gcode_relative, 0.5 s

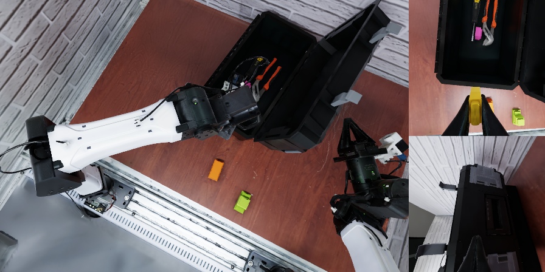R 434 -245 228, 83 56 -2, -2 0 -100, 0. L 329 49 171, 41 -3 -91, -5 -100 1, 15. Camera 143 3 754, 20 10 -97, 44 -90 -1

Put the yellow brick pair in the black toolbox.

T2 G91 G1 X60.0 Y-6.6 Z0.2 A-0.2 B-0.2 C-2.4 S0.0
